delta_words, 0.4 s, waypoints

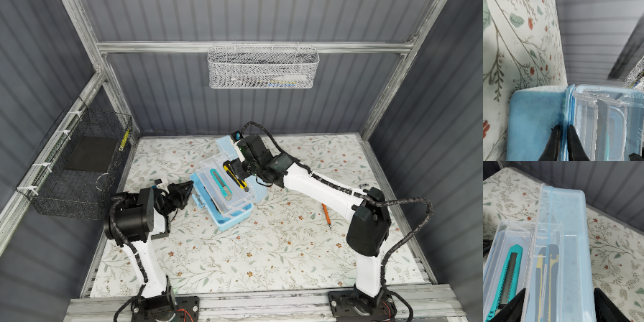R 1 665 540, -37 64 67, 84 -9 54, 59. L -199 807 536, 53 17 83, 9 -99 14, 7. Camera 879, 0 77 63, 100 -1 0

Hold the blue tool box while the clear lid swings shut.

R left 60 down 20 near 34 tipaway 15 ccw 2 tipright 18 close 5 L left 3 up 1 away 1 ccw 1 close 7
